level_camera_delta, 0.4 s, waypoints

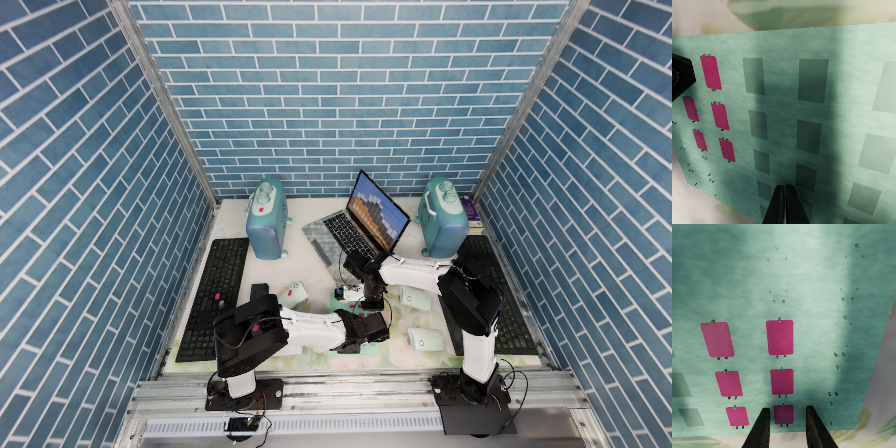R 112 869 382, 0 100 3, 1 -3 100, 24. L 38 869 297, 3 90 43, 1 43 -90, 0. Camera 884, 0 77 64, 100 0 0

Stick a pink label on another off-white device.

R501506494498499499489 L498516490493501502500
